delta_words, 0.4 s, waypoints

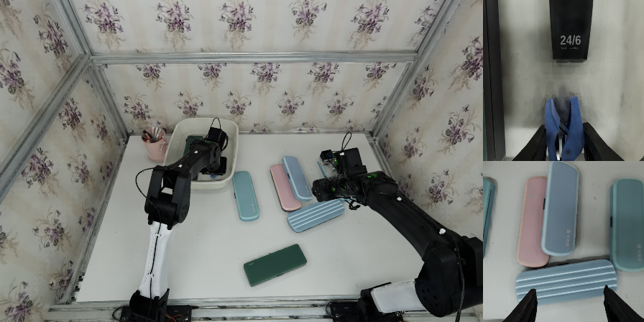R 277 732 499, -15 84 53, 97 0 26, 64. L -105 856 668, -1 93 38, 100 3 -5, 32. Camera 878, 0 77 64, 100 -1 0

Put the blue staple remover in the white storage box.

R right 0 tipaway 0 close 1 L right 7 up 1 away 8 tipaway 2 cw 1 tipright 1 open 32
